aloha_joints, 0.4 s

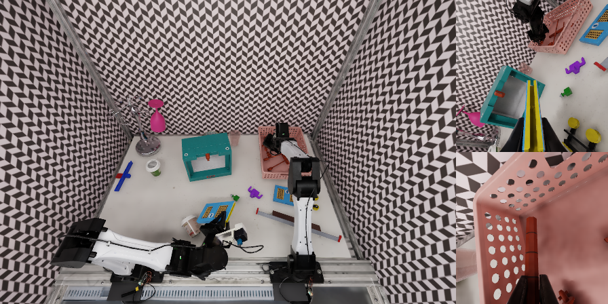R joints 0 136 109 -19 -14 33, 619 -262 63, 66 25 -71, -26 -81 -52, 14. L joints -93 82 44 7 -69 26, 142 -34 206, 91 -36 -19, -36 -49 -80, 14. Camera -119 -55 878, 64 1 -77, 0 -100 -1
[-1.623, 1.437, 0.775, 0.128, -1.197, 0.454, 0.15, 0.001, 2.377, 1.899, -0.328, -0.250, 0.583, 0.15]

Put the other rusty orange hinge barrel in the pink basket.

[-1.623, 1.437, 0.775, 0.128, -1.197, 0.454, 0.00, 0.005, 2.415, 1.903, -0.272, -0.204, 0.592, 0.35]
